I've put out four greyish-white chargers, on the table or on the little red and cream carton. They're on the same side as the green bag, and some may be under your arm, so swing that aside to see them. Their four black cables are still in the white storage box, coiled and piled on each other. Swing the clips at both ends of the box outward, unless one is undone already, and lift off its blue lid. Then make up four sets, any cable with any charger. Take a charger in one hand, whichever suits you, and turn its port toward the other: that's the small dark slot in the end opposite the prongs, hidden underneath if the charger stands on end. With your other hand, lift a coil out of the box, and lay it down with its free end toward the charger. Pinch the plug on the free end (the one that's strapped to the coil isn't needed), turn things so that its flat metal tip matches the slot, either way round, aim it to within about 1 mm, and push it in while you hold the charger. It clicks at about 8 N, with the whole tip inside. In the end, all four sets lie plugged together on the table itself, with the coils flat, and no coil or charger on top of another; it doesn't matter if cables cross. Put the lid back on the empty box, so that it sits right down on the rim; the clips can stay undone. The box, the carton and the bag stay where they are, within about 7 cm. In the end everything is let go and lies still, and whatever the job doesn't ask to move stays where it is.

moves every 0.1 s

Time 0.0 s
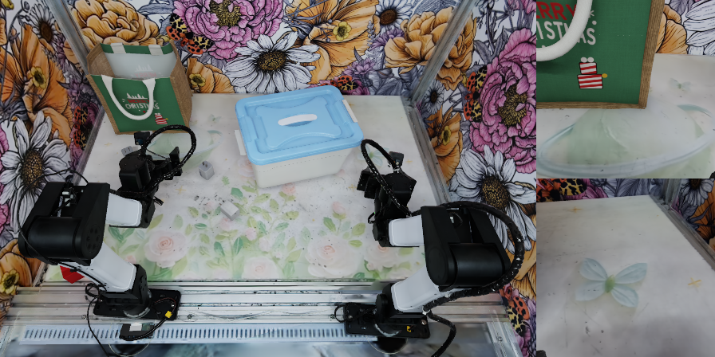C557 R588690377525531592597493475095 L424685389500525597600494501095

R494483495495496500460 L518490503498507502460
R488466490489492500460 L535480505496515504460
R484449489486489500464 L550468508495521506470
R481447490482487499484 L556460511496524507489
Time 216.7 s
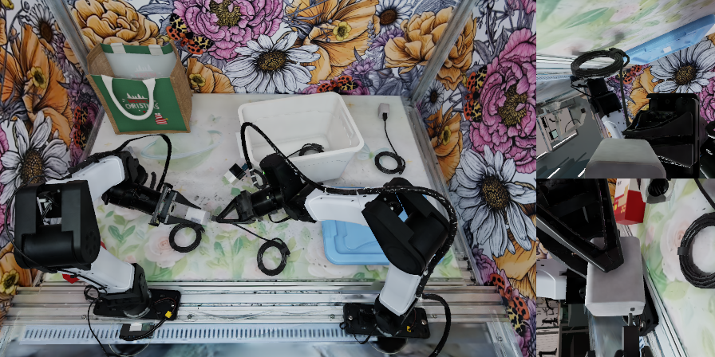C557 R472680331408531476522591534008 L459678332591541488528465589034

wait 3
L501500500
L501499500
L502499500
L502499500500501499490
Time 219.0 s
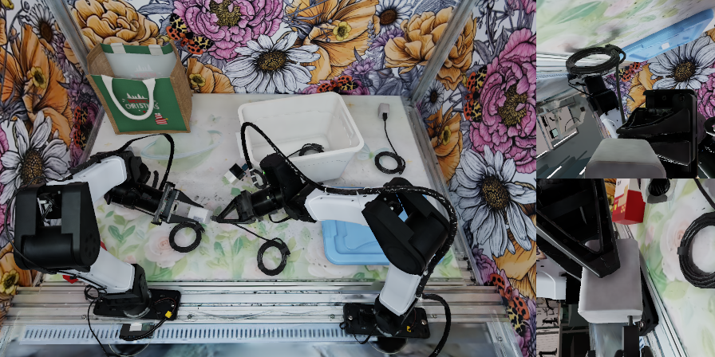C557 R472680331408531476522591534008 L461678333591540488528464589034

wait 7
R498498504503501500493 L503497497497501498490
R495497508505503501493 L506493495495500496490
R492495512507505502493 L508489494494500494490
R491494516509506502493 L510486492493500492490
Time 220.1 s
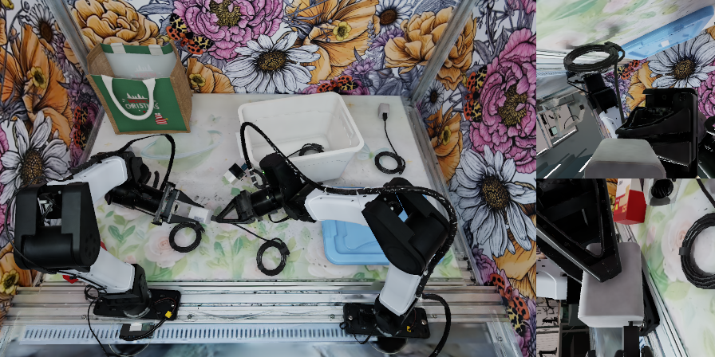C557 R471679331408531476522591534008 L461677332591538488527464589034

R492495516509506502493 L509487493493500493490
R490493519510507503493 L511484492492500491490
R488492522512508503493 L512482491491499490490
R487491524513509503493 L514480490490499489490
R485490526514510504493 L515478489489499488490
R484488528515511504493 L516475488488499487490
R482487530517512505493 L518473488487499485490
R482486531517512505493 L518472487487499485490
R482486531517513505493 L518472487487498485490
R482486531517513505493 L518473488487498485490
R482486531517513505493 L518473488487498485490
R483485531517513505493 L518472488487499485490
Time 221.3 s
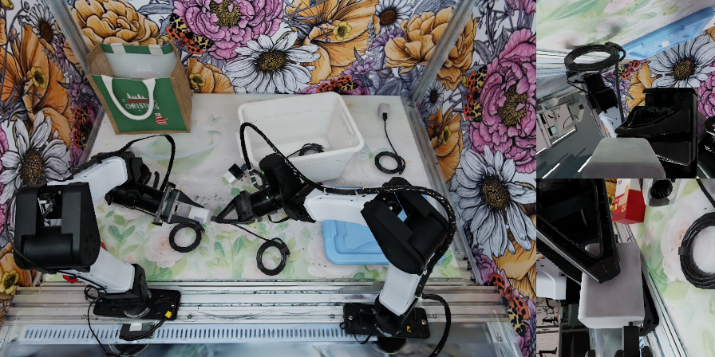C557 R471680331408531476522591534008 L461677332591538488527465590034

R483485531517513505493 L518472488488499485490
R483485531517513505493 L518472488488499485490
R483485531517513505493 L518472488488499485490
R483485531517513505493 L518472488488499485490
R480483532518513506493 L520468488487498483490
R478482533519514506493 L522464488486498481490
R478481533519514506493 L522464488486498481490
R476480534520514507493 L523462488486497480490
R474478535521515508493 L524459488485497478490
R473477536522515508493 L525457488485497477490
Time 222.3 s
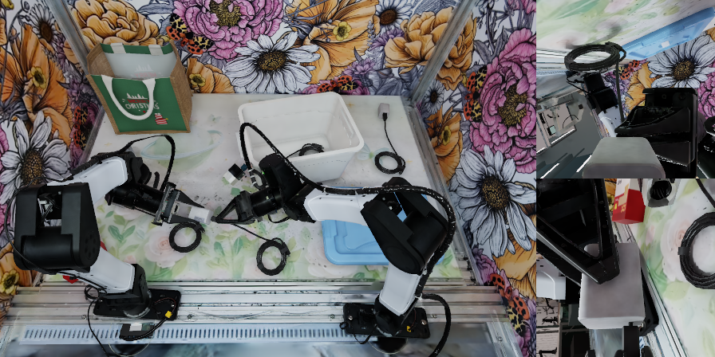C557 R471680331408531476522591534008 L461677332591539488527465590034

R472476536523516508493 L526454488485496476490
R470475537523516509493 L528452488484496475490
R469474538524516509493 L528450487485496473490
R469474538524516509493 L528450488485497473490
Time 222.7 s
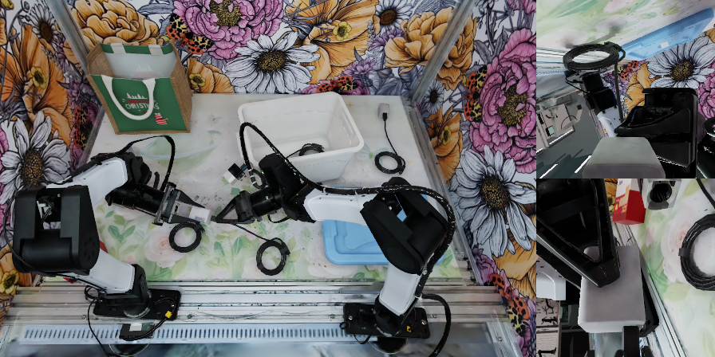C557 R471680331408531476522591535008 L462677332591539488526466590034

R500500500500500500493 L500500500500500500490
R500500500500500500493 L500500500500500500490
R500500500 L501499499
L501498499
L501498499500500499523
L501498499500500499523
L501498499500500499520
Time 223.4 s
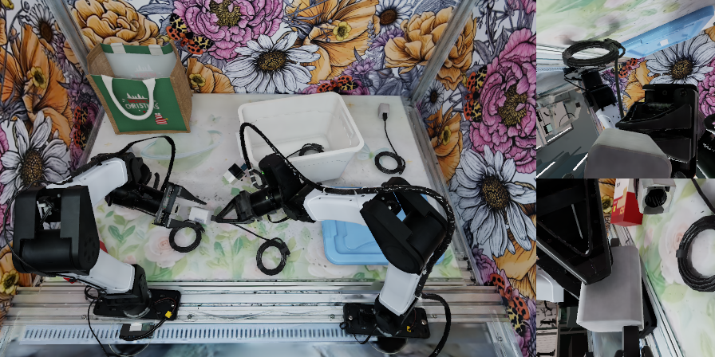C557 R471680332408532477523591535008 L462676332592537488525466591055

hold
R500498498
R500498498
R500498498
R500498498
R500498498 L487500504504496506500
R500498498 L474498508507491512500
